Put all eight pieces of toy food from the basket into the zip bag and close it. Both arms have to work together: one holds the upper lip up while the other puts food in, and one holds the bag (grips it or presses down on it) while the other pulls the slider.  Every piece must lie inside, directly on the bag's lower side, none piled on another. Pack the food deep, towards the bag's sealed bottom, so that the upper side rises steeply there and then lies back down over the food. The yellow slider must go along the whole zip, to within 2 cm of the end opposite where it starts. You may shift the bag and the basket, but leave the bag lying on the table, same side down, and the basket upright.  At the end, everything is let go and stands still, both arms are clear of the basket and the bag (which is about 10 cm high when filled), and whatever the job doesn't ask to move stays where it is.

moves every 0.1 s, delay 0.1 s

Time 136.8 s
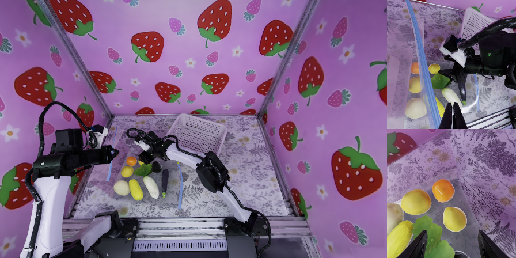C551 R432697360435573521548518586064 L422647335535572560593465488003

R506482501
R504483502
R502488503
R501496502
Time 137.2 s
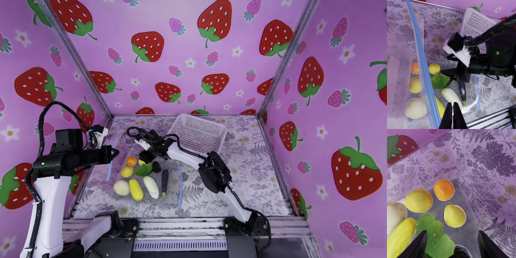C551 R433692360434572522549518586064 L422647335535572560593465488003

R500502501
R500503501
R500503501
R499503501
R500502501
R500502501
R500502501
R500502501
R500502501
R500502501
R515501501498506498495
R530499503497511497495
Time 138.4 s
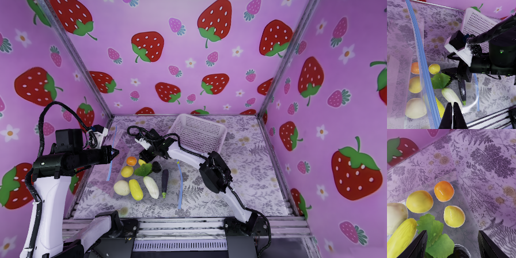C551 R434692360435572523549518585063 L422647335535572560593465488003

R541496503496515496500
R544484506497518498494
R544478507497519499494
R544481505497519499500
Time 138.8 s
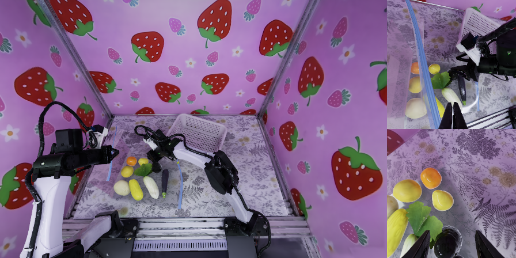C551 R447692361442577528561518577054 L422647335535572560593465488003

R545487504495519497494 L514505498
R547493503494519496494 L528509496500500501497
R547494502494519496500 L538514494501500502497
R535496500496514497500 L523512499500497502497
